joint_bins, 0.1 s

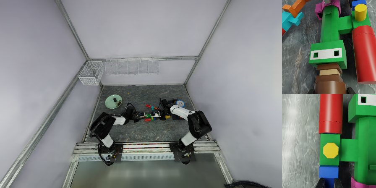R joints 23 94 53 -40 -28 -72, 247 -113 45, -4 49 -87, 99 11 2, 12. L joints -32 97 33 23 31 44, 271 31 35, 26 -78 -57, -96 -13 -25, 33. Camera -108 38 889, 62 0 -78, -2 -100 -1

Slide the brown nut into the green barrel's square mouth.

128 128 128 128 129 128 0 131 128 127 128 131 131 1
